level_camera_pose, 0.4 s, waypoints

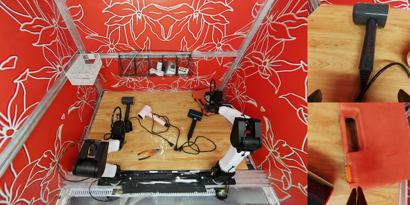R 421 763 597, 16 79 59, 96 -27 10, 0. L -237 804 485, -13 49 86, 99 0 15, 96. Camera 877, -1 76 65, 100 1 0
R605691399516579559596473510000 L441701371487549586599500515096

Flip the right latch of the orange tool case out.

R607696403517592534593474525000
